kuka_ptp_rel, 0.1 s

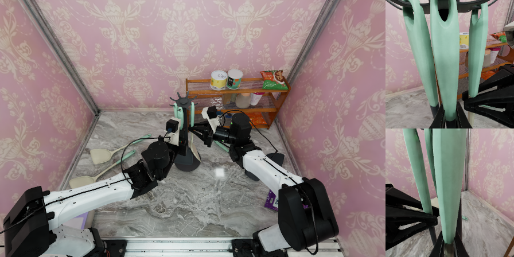R joints 16 90 57 30 -55 1, 370 -51 285, 31 95 -4, 95 -31 -8, 12. L joints -53 88 58 26 -34 1, 355 -12 297, 94 -33 -4, -34 -94 -4, 13. Camera -47 -55 795, 63 0 -78, 0 -100 0

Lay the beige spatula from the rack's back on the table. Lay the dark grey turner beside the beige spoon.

R: PTP_REL {A1 -0.50, A2 -0.68, A3 -0.03, A4 -0.63, A5 -0.37, A6 0.03}
R: GRIP(0.0)
L: PTP_REL {A1 -0.41, A2 -0.81, A3 -0.16, A4 -0.63, A5 -0.38, A6 -0.01}
L: GRIP(0.0)
